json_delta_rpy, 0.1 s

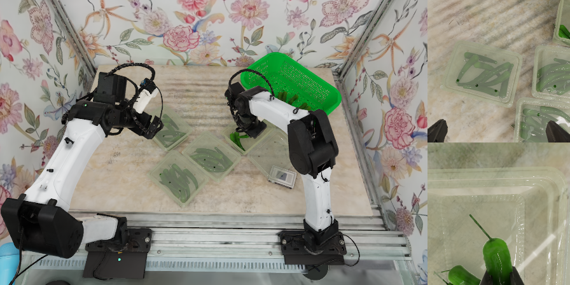R 389 -135 58, 19 -24 -95, -74 -67 2, 15. L 318 211 230, 51 -33 -80, -55 -84 -1, 90. Camera -148 13 885, 51 0 -86, 1 -100 1

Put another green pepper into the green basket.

{"right": {"position": {"x": 6.3, "y": -2.5, "z": 12.7}, "rotation": {"roll": -0.1, "pitch": -0.4, "yaw": 2.5}, "grip": 0.15}}
